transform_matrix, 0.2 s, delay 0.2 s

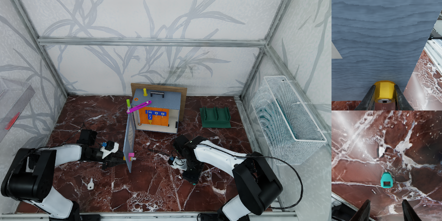R 179 -188 58, -5 -12 -99, 90 -45 1, 43. L 242 122 112, 1 -96 -29, -100 0 -1, 27. Camera -151 -43 902, 65 -2 -76, -1 -100 2
right matrix: 0.443 0.895 -0.046 0.179 0.888 -0.445 -0.115 -0.188 -0.123 0.010 -0.992 0.058; gripper: 0.043
left matrix: -0.012 -1.000 0.007 0.242 -0.286 -0.003 -0.958 0.122 0.958 -0.014 -0.286 0.112; gripper: 0.027

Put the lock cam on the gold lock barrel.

right matrix: 0.451 0.891 -0.048 0.178 0.885 -0.453 -0.107 -0.191 -0.118 0.006 -0.993 0.038; gripper: 0.044
left matrix: -0.013 -1.000 0.007 0.242 -0.285 -0.003 -0.958 0.122 0.958 -0.014 -0.285 0.112; gripper: 0.000
